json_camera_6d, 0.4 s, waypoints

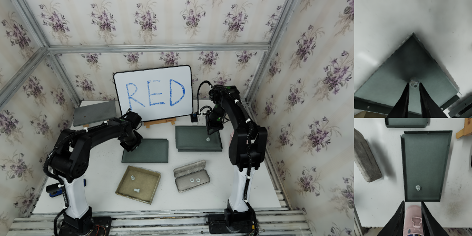R 156 61 884, -21 65 73, -3 -75 66, 28. L -221 154 964, 7 49 87, 65 -68 34, 16. Camera 863, 0 -65 -76
{"right": {"position": [0.156, 0.061, 0.884], "rotation": [-0.976, -0.120, -0.179, -0.029, -0.751, 0.659], "gripper": 0.028}, "left": {"position": [-0.221, 0.154, 0.964], "rotation": [-0.755, -0.544, 0.366, 0.652, -0.680, 0.336], "gripper": 0.016}}

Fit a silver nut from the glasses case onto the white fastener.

{"right": {"position": [0.156, 0.061, 0.884], "rotation": [-0.976, -0.121, -0.181, -0.029, -0.752, 0.659], "gripper": 0.028}, "left": {"position": [-0.225, 0.163, 0.958], "rotation": [-0.748, -0.527, 0.403, 0.662, -0.553, 0.506], "gripper": 0.011}}
